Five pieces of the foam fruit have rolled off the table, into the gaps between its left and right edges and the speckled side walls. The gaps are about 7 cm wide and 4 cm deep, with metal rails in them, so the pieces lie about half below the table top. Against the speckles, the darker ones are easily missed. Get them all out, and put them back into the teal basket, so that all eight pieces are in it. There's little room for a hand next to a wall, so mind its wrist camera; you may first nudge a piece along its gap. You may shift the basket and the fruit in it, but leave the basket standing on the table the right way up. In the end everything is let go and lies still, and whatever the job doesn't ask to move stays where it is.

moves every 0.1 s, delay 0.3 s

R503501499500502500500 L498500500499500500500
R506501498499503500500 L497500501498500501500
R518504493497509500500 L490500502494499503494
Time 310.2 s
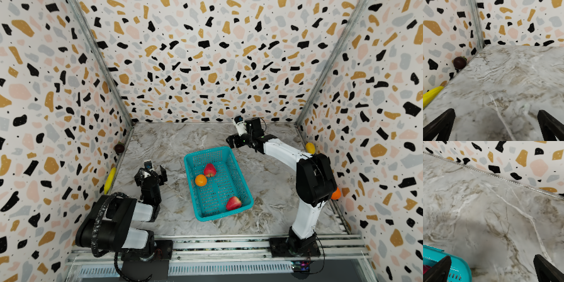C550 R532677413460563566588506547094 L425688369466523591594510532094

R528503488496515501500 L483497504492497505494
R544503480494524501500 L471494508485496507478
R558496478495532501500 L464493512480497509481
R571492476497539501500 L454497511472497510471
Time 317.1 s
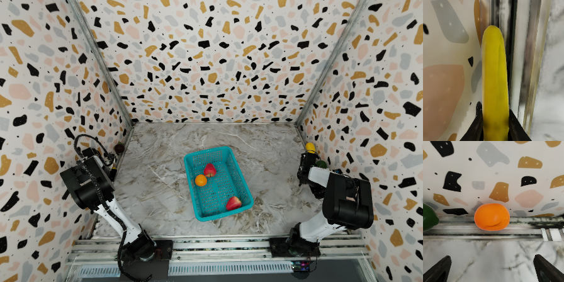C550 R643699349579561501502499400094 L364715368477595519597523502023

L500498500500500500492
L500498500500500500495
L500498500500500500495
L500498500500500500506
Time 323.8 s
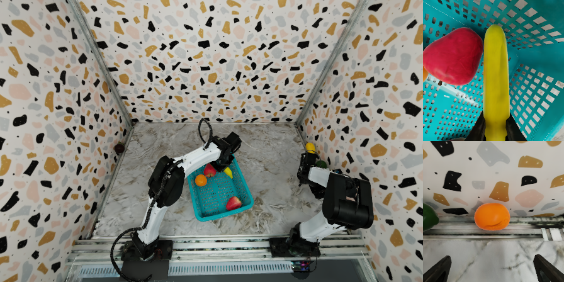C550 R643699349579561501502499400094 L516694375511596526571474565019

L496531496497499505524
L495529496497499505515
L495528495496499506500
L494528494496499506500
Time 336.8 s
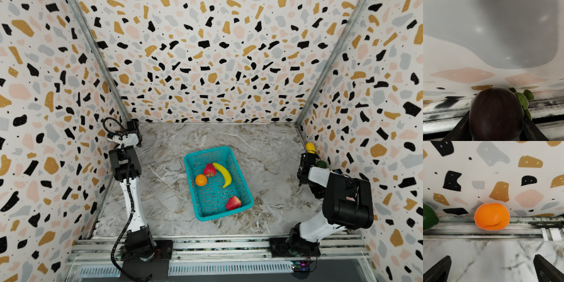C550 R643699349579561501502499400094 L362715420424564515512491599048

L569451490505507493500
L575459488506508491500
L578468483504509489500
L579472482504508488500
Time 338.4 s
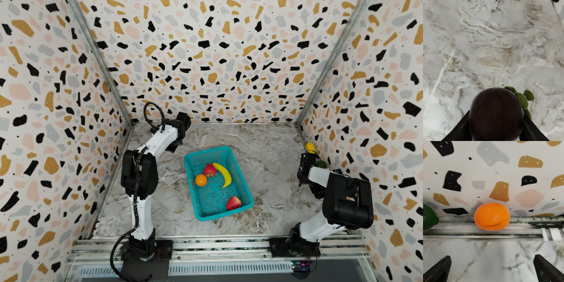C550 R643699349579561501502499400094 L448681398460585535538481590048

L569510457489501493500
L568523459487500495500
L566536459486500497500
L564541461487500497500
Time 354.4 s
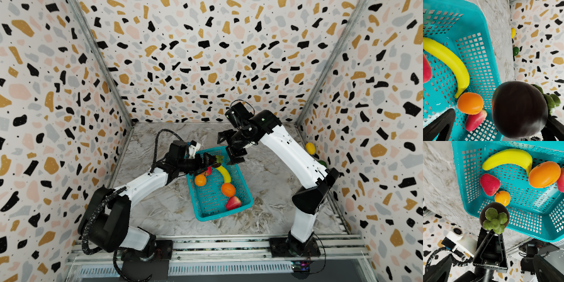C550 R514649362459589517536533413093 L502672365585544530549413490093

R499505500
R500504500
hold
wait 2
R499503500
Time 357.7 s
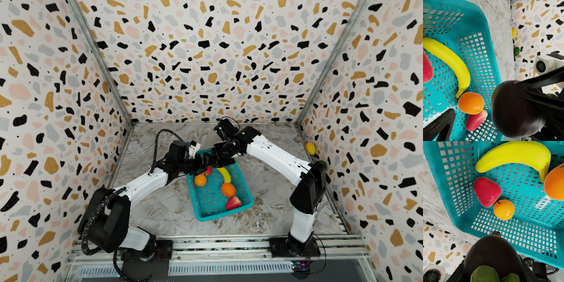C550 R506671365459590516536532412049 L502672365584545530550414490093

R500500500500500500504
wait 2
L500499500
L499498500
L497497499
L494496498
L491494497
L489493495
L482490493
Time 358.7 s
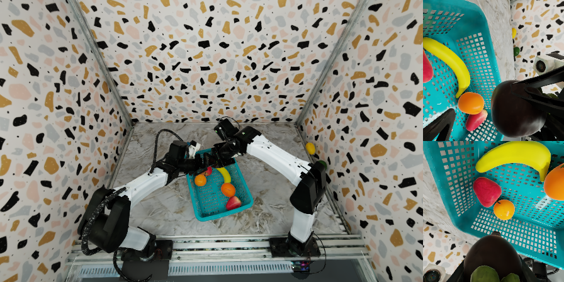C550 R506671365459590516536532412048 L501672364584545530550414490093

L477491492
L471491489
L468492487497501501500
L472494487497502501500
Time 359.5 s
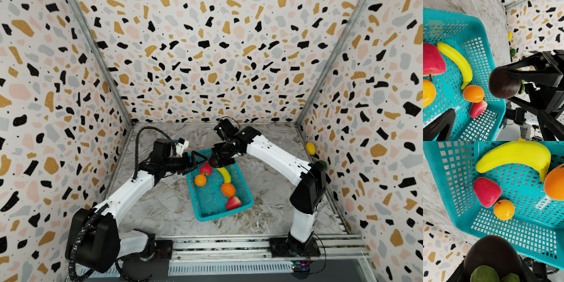C550 R506671365459590516536532412048 L488663361584543533549414486093

L496504496497501500500
L497504498
L497504498497500500500
L497504499497500500500
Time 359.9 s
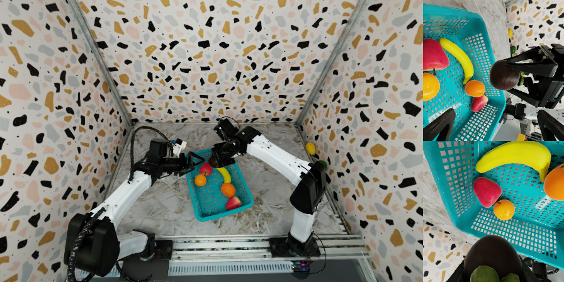C550 R506671365459590516536532412048 L487663359585543531549414487093

L497504499497500500500
L498503499
L499503500
L499502500
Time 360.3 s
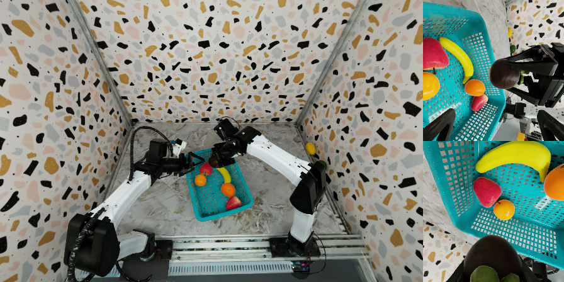C550 R506671365459590516536532412048 L487663359585543530549414487093

hold
hold
hold
hold
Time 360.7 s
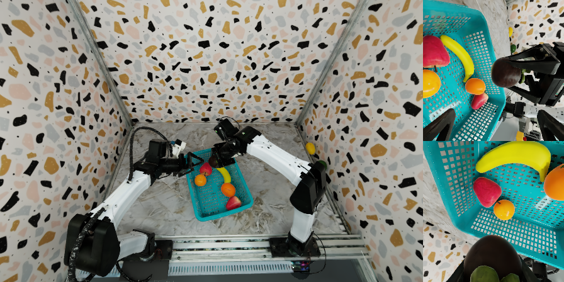C550 R506671365459590516536532412048 L486663358585544529549413488093

L501502501
L501502501
hold
hold
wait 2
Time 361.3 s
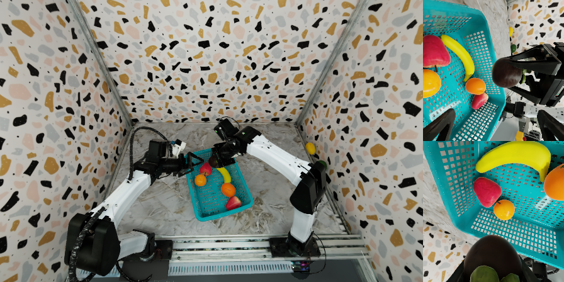C550 R506671365459590516536532412048 L486664359585544529549413489093

R501501500500499499500 L497499501501499501500
R501502500500498497500 L494499501
R502509501501495492500 L481498503504497504500
R504514502502492486500 L469497504506495507500
R506520502504487479500 L453495506510493511500
R510524502505483473500 L443493506514492515500
R514529502506480467500 L434494509518490519500
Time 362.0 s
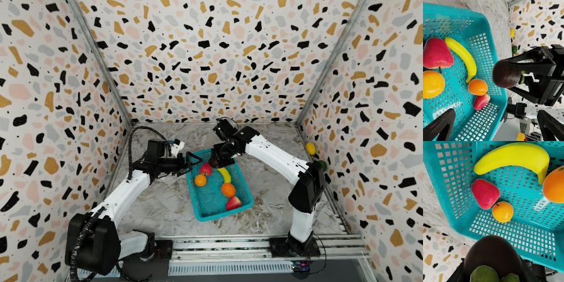C550 R506673366462591515538530413048 L483664360584545531550414489093

R518532502506478463500 L431498510519489523500
R521535501505479463500 L434502511519489524500
R523536502505480464500 L438503513519489525500
R523539502504484470500 L451501511516492521500
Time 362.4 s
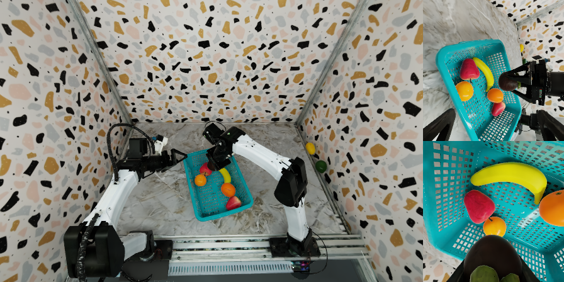C550 R505683367486598515561521423048 L462661365571550550564425484093

R520539504505487476500 L461500509514493518500
R516539504504491483500 L475500506510496513500
R512540504503494488500 L483500504508497510500
R508534504503496492500 L490501501505498507500
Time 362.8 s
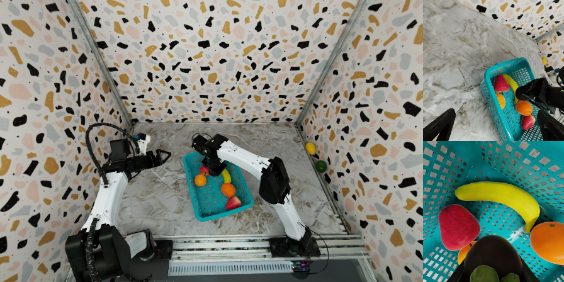C550 R508694368508598517575505434048 L446661369556553563577439482093

R506527504502497495500 L493502500503498505500
R505517503502498496500 L495502499502498504500
R504510503502498497500 L496502498502498503500
R506507501502499496526 L496502498502498503500
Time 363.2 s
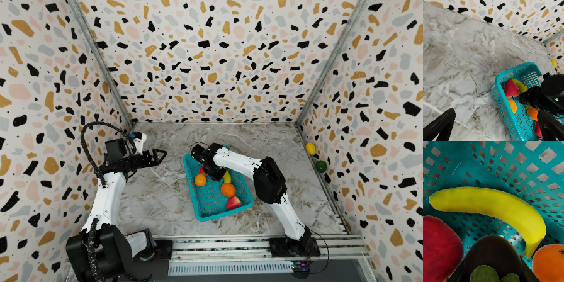C550 R510706368517597519579498439048 L442660370551553568582447479093

R507505500501499495526 L496502498501498503500
R508503499501499495517 L497503498
R507502500501499495500 L498505498
R507503500501499495500 L499505499
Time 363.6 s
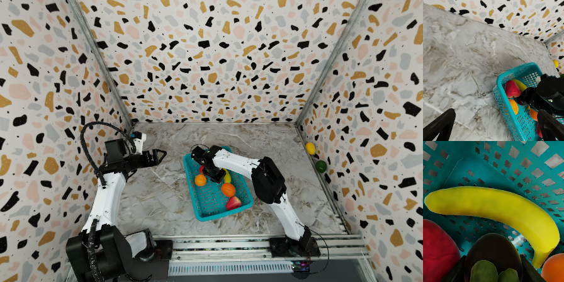C550 R510709369516597520579500439065 L441660371550553569583448479093

R507502500500499496500 L499503499
R506502500500499497500
R505502499
R504502499
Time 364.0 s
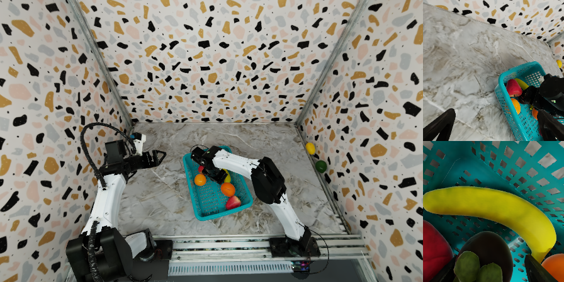C550 R510709369517596521580499440073 L441661370548554569584450480093

R502501499
hold
hold
R501499499499501500508
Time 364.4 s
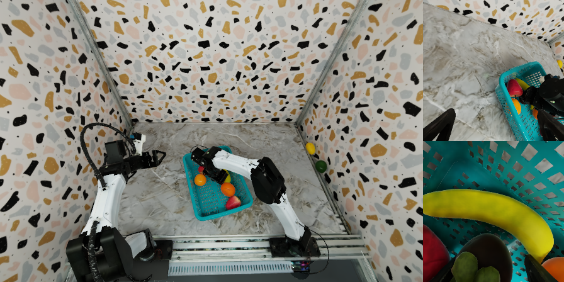C550 R511710369519596522580498440073 L440661370548554569584450481093

R501497499499501500508
R500489500499501500515
R498481501500501500511
R496466502500501501509
R496455503
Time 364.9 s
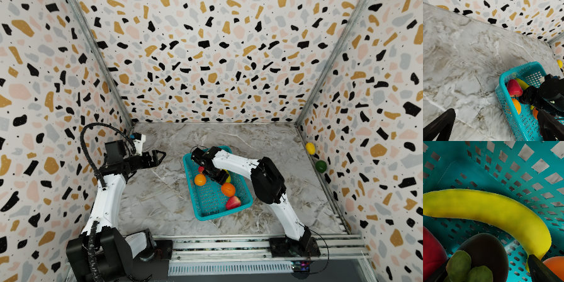C550 R512710368520596521580496440085 L440661370548554569584450481093

R498453501
R501456499
R504467496
R505477496
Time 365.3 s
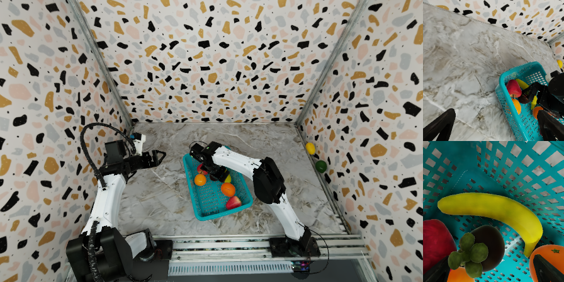C550 R510699370518596523580499440093 L440661370548554569584450480093

R505487495
R503492497
R501494499
R499494500
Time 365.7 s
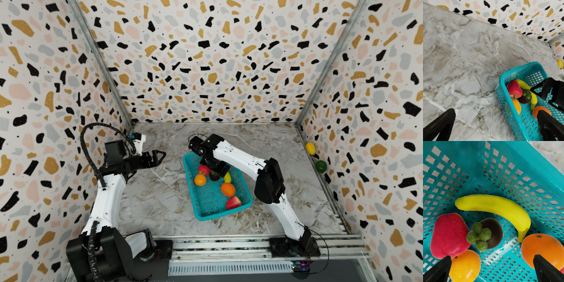C550 R510691370519596522580498440093 L440661370548554569584450480093

R498494501
R498494501
R498495501
R499497500
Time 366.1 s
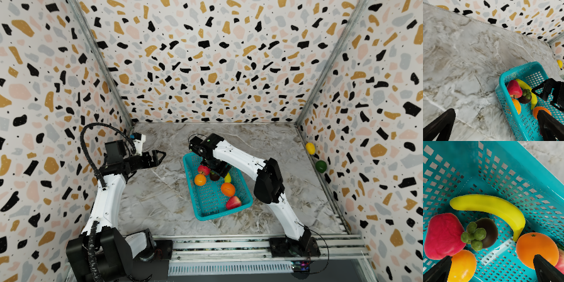C550 R511691369521596521580495440093 L440661370548554569584450480093

R499497500
hold
hold
hold
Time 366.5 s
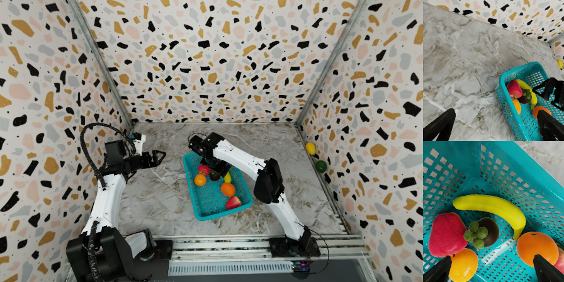C550 R511690369520596521580496440093 L440661370548554569584450480093

hold
R502498500
R505497501501501500500
R516491504502503499500
R528485507504505499500
R548478513506508497500
R561469520511511497500
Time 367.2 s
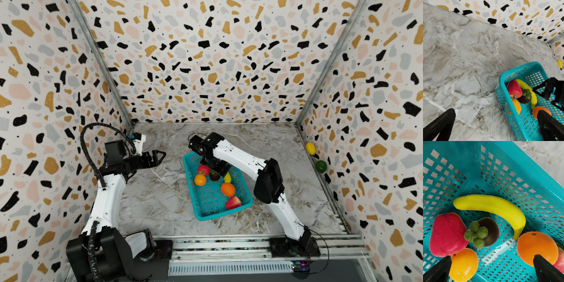C550 R511690369521596521580496440093 L440661370548554569584450480093

R571469525514513497500
R576476526515514495500
R578488526515514494500
R579495526515514492500
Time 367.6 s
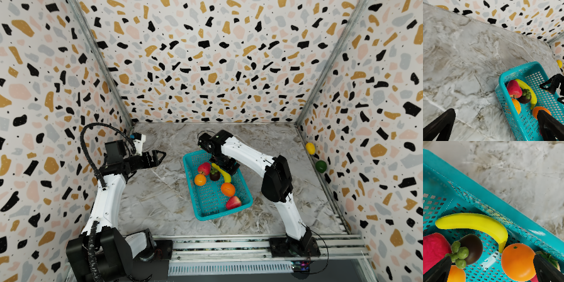C550 R525687371527594520574493433093 L440661370548554569584450480093

R579500525514514491500
R579501525515513491500
R580502524514513490500
R580502523514513489500
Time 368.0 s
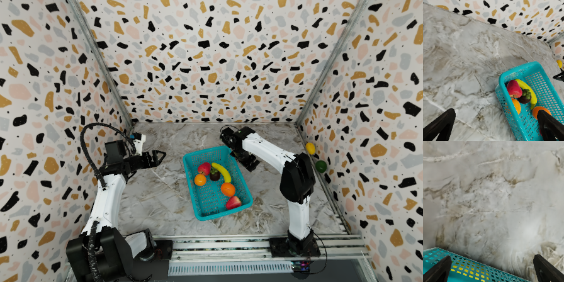C550 R551686377537590522560494420093 L440661370548554569584450480093

R580501522513513488500
R581502520512512487500
R583502517511513486500
R583501516511513486500
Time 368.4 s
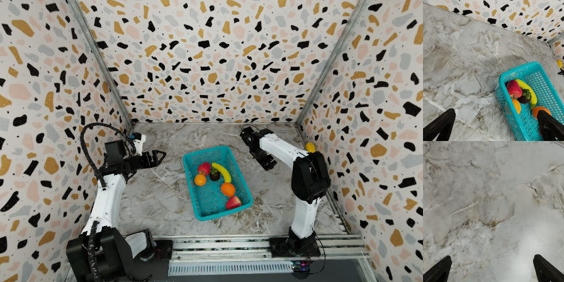C550 R577690382549585520545495411093 L440661370548554569584450480093

R583501515509514485500
R584504513507514484500
R583510510504514483500
R581514508502514483500
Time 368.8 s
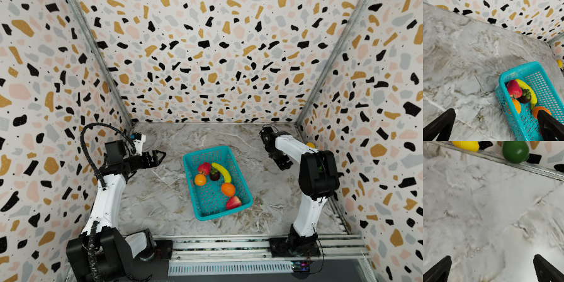C550 R603694385561578515528497404093 L440661370548554569584450480093

R571510507502512485500
R562504508502511486500
R545496510503507488500
R532494509503505490500
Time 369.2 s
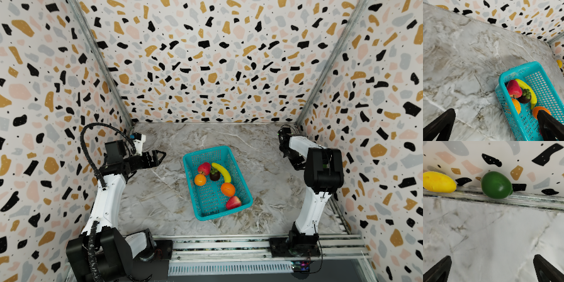C550 R632700385572569502508495400093 L440661370548554569584450480093

R519494505502502492500
R513495504501501493500
R510495503501501494500
R509496502501501495500
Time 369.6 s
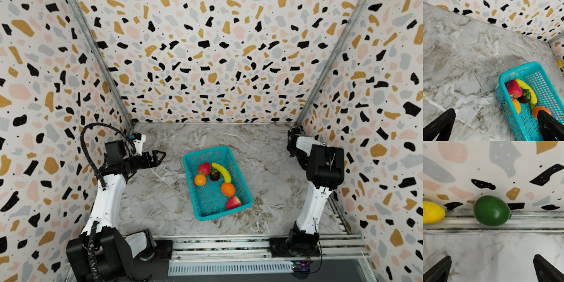C550 R642700387576564498501497400093 L440661370548554569584450480093

R509495502501501495500
R508495502501501495500
R508495502501501495500
R507496502501500496500
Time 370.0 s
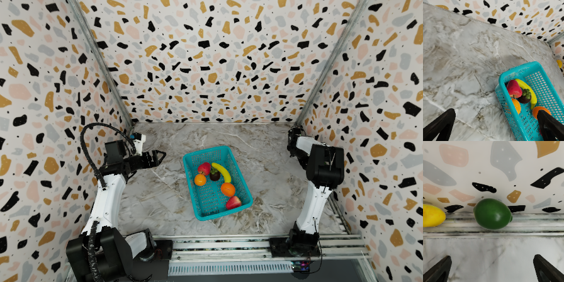C550 R642700387577564498501497400093 L440661370548554569584450480093

R505497501
R502499501
hold
hold
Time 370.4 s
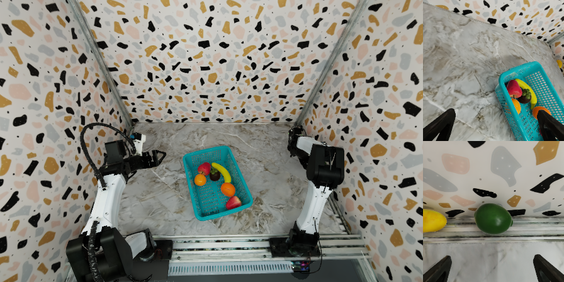C550 R644699388579561499500498400093 L440661370548554569584450480093

R499501498
R499502498
R499502498
R499502498
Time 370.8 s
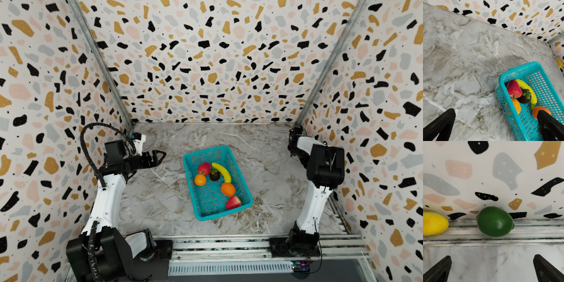C550 R645699388580560499500498400093 L440661370548554569584450480093

R499501498
R499501499
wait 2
R501502499
R503504499
R512511499
R521517500
R530526500501500499500
R534533501
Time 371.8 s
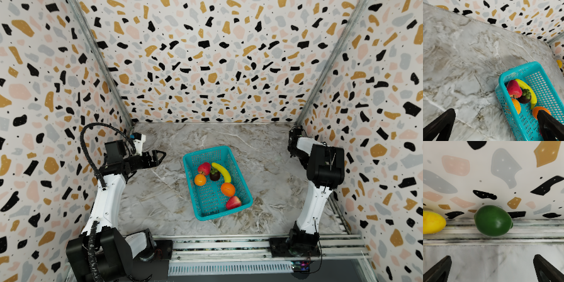C550 R645700388580560499500497400093 L440661370548554569584450480093

R533534504
R531530508502497500500
R525523511504496500500
R520519511504496501500
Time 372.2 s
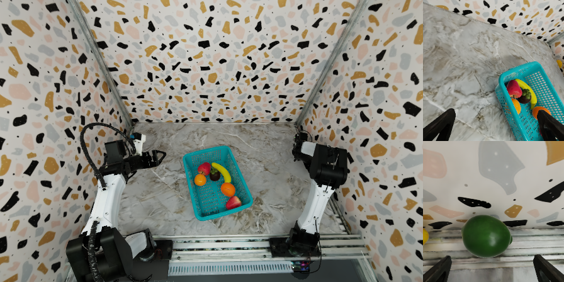C550 R654707385581559496498496400093 L440661370548554569584450480093

R513514510504497501500
R509511510503497501500
R504508509503497502495
R501507508502497502495
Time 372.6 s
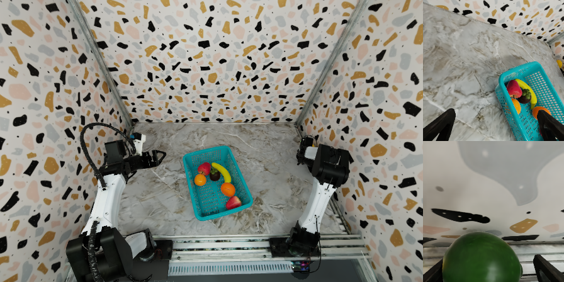C550 R662714385581558497499496400093 L440661370548554569584450480093

R500507506502498502491
R500507505502499502491
R500507504502499503491
R500507504502499503491
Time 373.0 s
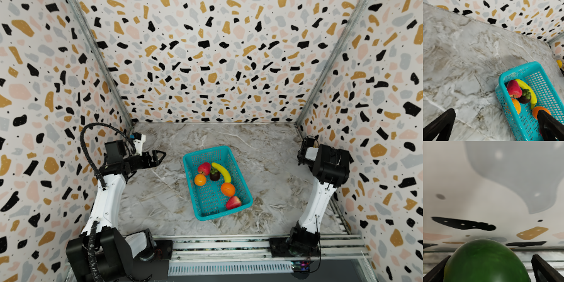C550 R664715386582557498500497400088 L440661370548554569584450480093

R500506503501499502491
R500505502500499502491
R499505501500499502491
R499504500499499502491
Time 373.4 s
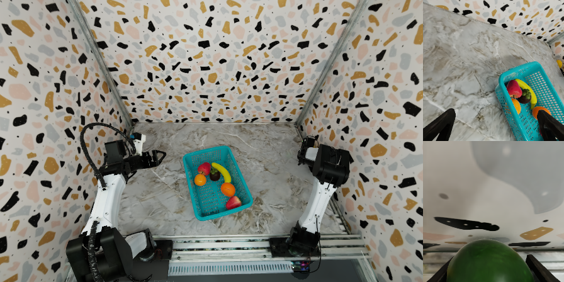C550 R664715387582558500501498400075 L440661370548554569584450480093

R499504500499500501491
R499503499499500501495
R499503499499500501495
R498503499498500501495
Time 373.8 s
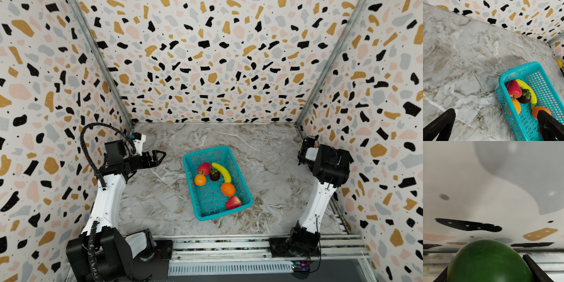C550 R664715387581558501501499400067 L440661370548554569584450480093

R498503499498500501506
R498503499
R498503498
R498503498
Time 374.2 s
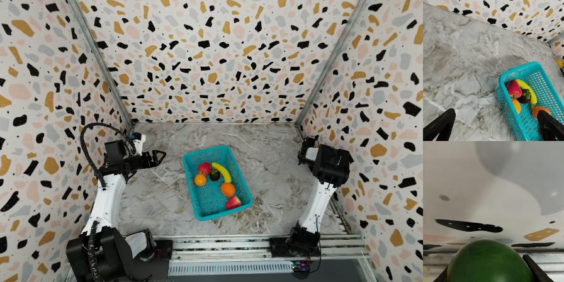C550 R665716387581558501501500400067 L440661370548554569584450480093

R498503498
R498503498
R498503498
R498501498
R498499498
R496492499
R494484499
R486472499499499501500
R480459498501498501500
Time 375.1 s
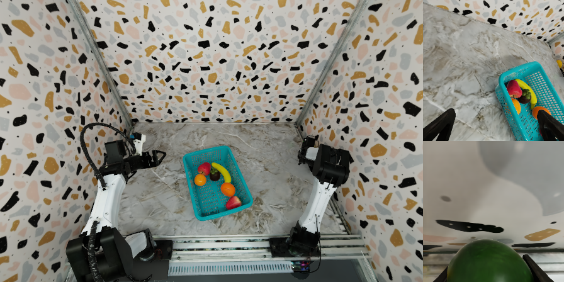C550 R665716388581559500501499400067 L440661370548554569584450480093

R463448499503496502500
R447440502506493503500
R430443504508490505500
R427446502511490506500
